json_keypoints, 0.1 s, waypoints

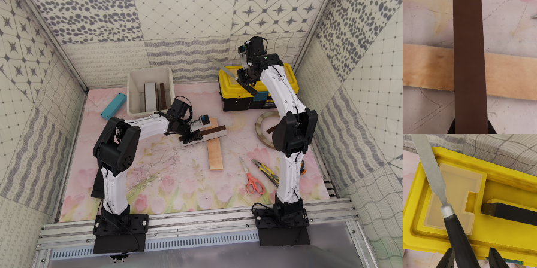R 538 -216 235, 59 -2 -81, 24 -95 20, 35. L 359 -3 57, 12 -63 -76, -98 -18 0, 22. Camera -158 9 920, 52 -2 -85, -4 -100 0
{"right": {"points": [467.8, -213.5, 332.2, 531.6, -189.5, 229.6, 545.1, -242.2, 240.6]}, "left": {"points": [344.7, 72.6, 148.3, 338.4, -7.2, 56.5, 379.7, 0.4, 56.7]}}

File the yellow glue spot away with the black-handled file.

{"right": {"points": [480.6, -211.0, 327.9, 544.5, -173.9, 229.3, 566.6, -223.8, 240.6]}, "left": {"points": [345.4, 72.7, 147.5, 349.3, -5.1, 55.8, 368.9, -1.6, 55.8]}}
